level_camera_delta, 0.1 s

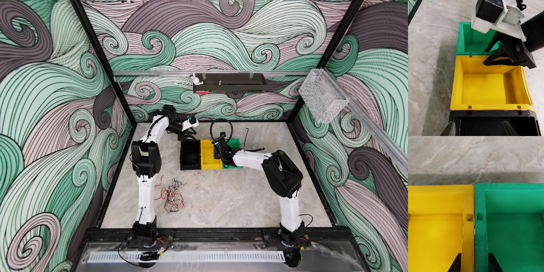R 97 812 574, -4 69 72, 100 1 4, 22. L -57 711 599, 80 59 2, 4 -1 -100, 44. Camera 880, 0 76 64, 100 0 0

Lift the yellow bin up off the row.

R500482501501500501478 L500500500500500500499
